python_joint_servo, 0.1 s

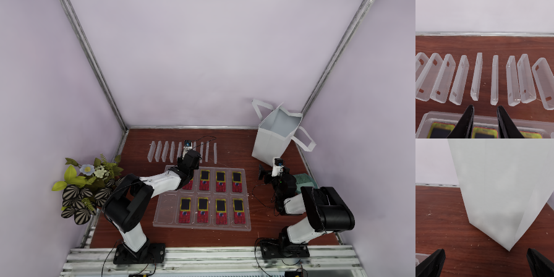R joints -2 88 10 66 -3 -2, 357 -312 107, 97 1 -23, 1 -100 3, 94. L joints -35 98 53 10 -30 -19, 415 110 125, 86 0 -50, -1 -100 -1, 27. Camera -127 56 903, 65 -5 -76, -4 -100 3
right.servo_j([-0.032, 1.543, 0.172, 1.155, -0.049, -0.031])
right.gripper.move(0.094)
left.servo_j([-0.610, 1.715, 0.918, 0.183, -0.525, -0.335])
left.gripper.move(0.027)

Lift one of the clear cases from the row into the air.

left.servo_j([-0.651, 1.789, 1.069, 0.015, -0.538, -0.414])
